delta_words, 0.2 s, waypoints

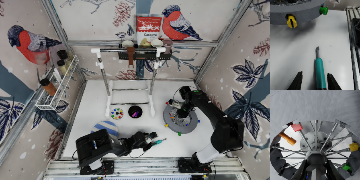R 338 765 395, -1 100 2, 60 -1 80, 32. L 140 830 242, 84 46 28, 31 1 -95, 40. Camera 894, 1 77 63, 100 -1 0

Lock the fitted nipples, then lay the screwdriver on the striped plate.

R right 4 up 2 ccw 4 close 32 L left 3 down 3 near 7 ccw 2 tipright 1 open 3
